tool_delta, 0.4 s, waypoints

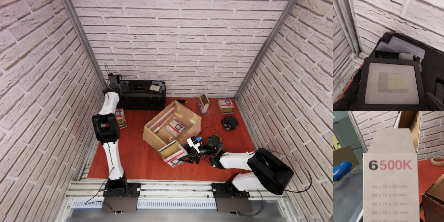R 82 695 259, -98 0 -22, -21 27 94, 37. L -341 675 751, -24 57 78, 90 -17 40, 92. Camera 893, 1 78 63, 100 -2 0

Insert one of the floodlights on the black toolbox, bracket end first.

R500500500500500500497 L497500503498500501501
